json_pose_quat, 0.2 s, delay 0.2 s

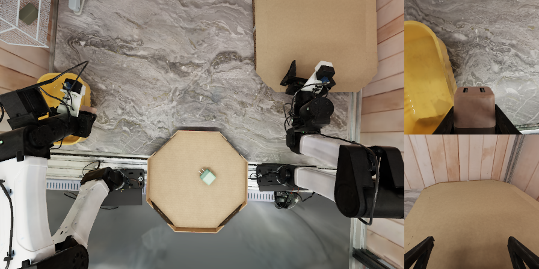R 355 -352 107, 96 -23 -17, -23 -97 3, 93. L 219 346 122, 34 -1 -94, -25 -96 -8, 42. Camera 139 -13 739, 2 0 -100, -3 -100 0
{"right": {"position": [0.355, -0.352, 0.107], "rotation": [0.084, 0.760, -0.077, 0.640], "gripper": 0.093}, "left": {"position": [0.219, 0.346, 0.122], "rotation": [0.020, -0.976, 0.131, -0.172], "gripper": 0.042}}

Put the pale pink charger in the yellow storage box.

{"left": {"position": [0.216, 0.395, 0.113], "rotation": [0.013, -0.978, 0.118, -0.170], "gripper": 0.016}}
